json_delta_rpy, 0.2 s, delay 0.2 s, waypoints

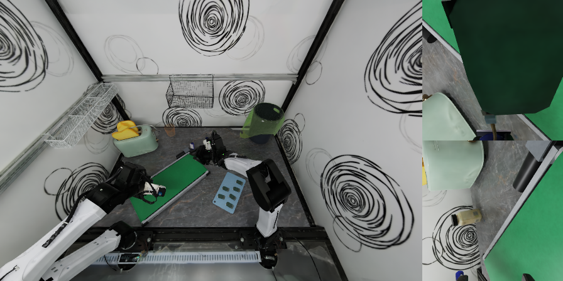R 381 29 149, 27 85 -45, -12 -43 -89, 41. L 226 234 150, 57 -6 -82, -78 28 -56, 19. Camera -55 -71 801, 64 0 -77, 0 -100 0

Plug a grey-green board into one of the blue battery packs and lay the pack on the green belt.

{"right": {"position": {"x": 33.2, "y": 14.3, "z": 1.8}, "rotation": {"roll": -9.8, "pitch": -11.7, "yaw": -12.4}, "grip": 0.45}, "left": {"position": {"x": -28.9, "y": 40.8, "z": -30.1}, "rotation": {"roll": 13.8, "pitch": 14.3, "yaw": -2.1}, "grip": 0.00}}
